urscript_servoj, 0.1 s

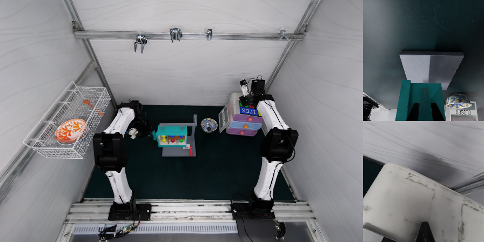R joints -4 122 118 -36 3 -27, 592 -360 241, 76 -12 -64, 18 -91 38, 0. L joints -2 110 97 -76 25 -92, 364 228 145, -1 -42 -91, 100 0 -2, 10. Camera -125 64 865, 64 -2 -76, -1 -100 1
servoj([-0.0738, 2.1233, 2.0638, -0.6273, 0.0561, -0.4642]) # right
rq_move(255) # right
servoj([-0.0337, 1.9273, 1.6884, -1.3283, 0.4322, -1.5983]) # left
rq_move(226) # left

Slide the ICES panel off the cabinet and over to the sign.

servoj([-0.0460, 2.0949, 2.0277, -0.6766, 0.0382, -0.4259]) # right
rq_move(255) # left
